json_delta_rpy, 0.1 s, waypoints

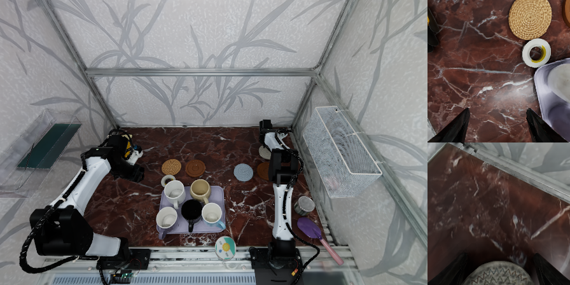R 564 -420 14, 30 -55 -78, -87 -49 1, 84. L 298 295 151, 24 -6 -97, -25 -97 0, 71. Camera -117 -56 883, 64 0 -77, 0 -100 0

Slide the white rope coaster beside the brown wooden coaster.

{"right": {"position": {"x": -9.4, "y": 20.3, "z": -4.3}, "rotation": {"roll": 1.1, "pitch": -0.5, "yaw": 1.2}}, "left": {"position": {"x": -0.3, "y": 0.1, "z": 0.0}, "rotation": {"roll": -0.1, "pitch": 0.0, "yaw": -0.2}}}
